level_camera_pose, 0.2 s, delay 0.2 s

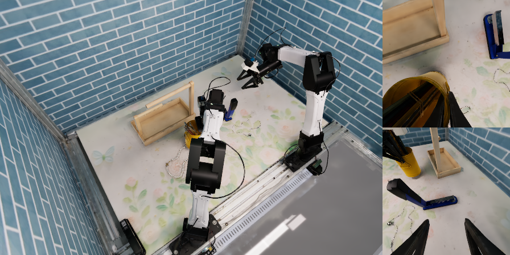R 252 782 834, -82 53 -21, -24 1 97, 60. L 56 812 590, -15 89 42, 96 2 29, 6. Camera 934, 0 81 58, 100 0 0
R563696458418553479476501597060 L514703397485589542596502529006

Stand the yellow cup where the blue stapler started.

R563696458418553479476501597062 L499700390486587547596501526000
